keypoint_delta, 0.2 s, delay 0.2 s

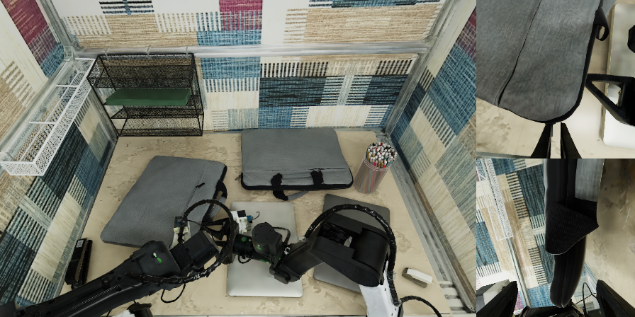R -109 762 353, -95 8 30, 0 97 -24, 78. L -154 762 286, -4 88 47, 100 0 9, 10. Camera 876, -2 77 64, 100 3 0

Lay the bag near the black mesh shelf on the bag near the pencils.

R462511512497507503505515498 L500501500488501497509501499
